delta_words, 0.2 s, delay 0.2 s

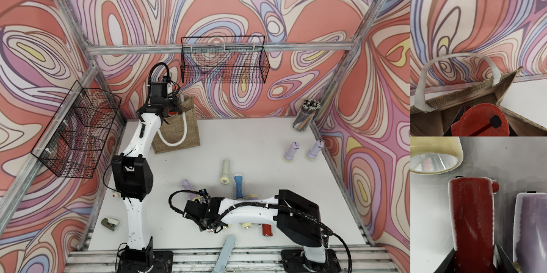R -1 862 242, -6 97 23, 96 0 28, 43. L -171 613 711, 8 52 85, 99 1 -11, 34. Camera 882, -2 78 63, 100 2 0

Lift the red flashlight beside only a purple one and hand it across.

R right 0 tipaway 0 close 43 L right 4 down 7 away 4 tipaway 0 open 17
